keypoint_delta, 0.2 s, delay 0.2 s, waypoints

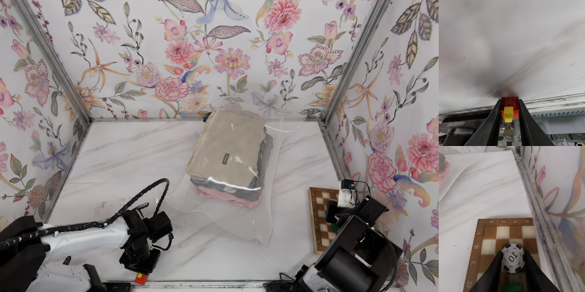R 404 826 408, 11 67 74, 99 0 -15, 38. L -242 856 204, -6 98 -20, 97 1 -26, 27. Camera 876, -1 77 64, 100 1 0

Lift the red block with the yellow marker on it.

R501500500484500503514501498 L500494500493500502508501499
